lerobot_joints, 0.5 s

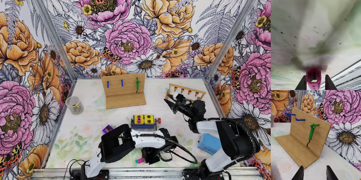R joints 8 94 30 63 -39 -14, 382 -137 197, 67 75 0, 72 -64 26, 33. L joints -73 121 85 -73 2 -3, 85 8 23, -12 33 -94, -94 -35 0, 27. Camera -134 67 880, 65 -1 -76, -1 -100 0
{"right_j1.pos": 8.3, "right_j2.pos": 93.8, "right_j3.pos": 30.5, "right_j4.pos": 62.8, "right_j5.pos": -39.3, "right_j6.pos": -14.0, "right_grip.pos": 35, "left_j1.pos": -73.1, "left_j2.pos": 121.5, "left_j3.pos": 85.0, "left_j4.pos": -73.5, "left_j5.pos": 1.7, "left_j6.pos": -3.0, "left_grip.pos": 29}

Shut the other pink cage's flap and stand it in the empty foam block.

{"right_j1.pos": 8.3, "right_j2.pos": 93.8, "right_j3.pos": 30.5, "right_j4.pos": 62.8, "right_j5.pos": -39.3, "right_j6.pos": -14.0, "right_grip.pos": 36, "left_j1.pos": -72.6, "left_j2.pos": 121.7, "left_j3.pos": 84.4, "left_j4.pos": -72.8, "left_j5.pos": 1.8, "left_j6.pos": -3.4, "left_grip.pos": 10}
